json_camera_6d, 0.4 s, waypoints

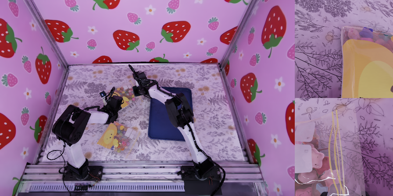R -68 -50 1170, -36 1 93, 90 -25 35, 33. L -229 36 1116, -24 -31 92, 87 -49 6, 33. Camera 979, -1 -55 -84
{"right": {"position": [-0.068, -0.050, 1.170], "rotation": [-0.238, -0.967, -0.085, 0.901, -0.253, 0.353], "gripper": 0.033}, "left": {"position": [-0.229, 0.036, 1.116], "rotation": [-0.435, -0.815, -0.382, 0.869, -0.492, 0.060], "gripper": 0.033}}

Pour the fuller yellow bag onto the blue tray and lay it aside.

{"right": {"position": [-0.061, -0.031, 1.176], "rotation": [-0.252, -0.967, -0.020, 0.905, -0.243, 0.350], "gripper": 0.000}, "left": {"position": [-0.226, 0.048, 1.123], "rotation": [-0.416, -0.841, -0.345, 0.880, -0.468, 0.080], "gripper": 0.000}}
